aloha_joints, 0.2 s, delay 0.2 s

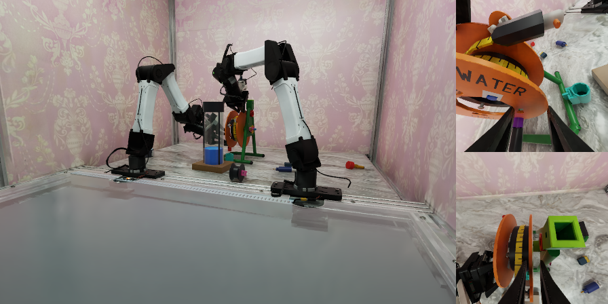R joints 55 111 109 -60 39 51, 352 10 233, 72 -7 -69, -10 -100 1, 20. L joints -11 104 49 15 64 76, 348 81 109, 15 -94 -29, -80 6 -60, 49. Camera -796 -343 273, 92 33 -19, 34 -94 0
[-0.190, 1.815, 0.859, 0.257, 1.118, 1.334, 0.52, 0.957, 1.940, 1.906, -1.050, 0.682, 0.884, 0.21]

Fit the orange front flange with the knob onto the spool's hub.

[-0.190, 1.815, 0.859, 0.257, 1.119, 1.334, 0.07, 0.954, 1.974, 1.904, -1.039, 0.692, 0.886, 0.21]
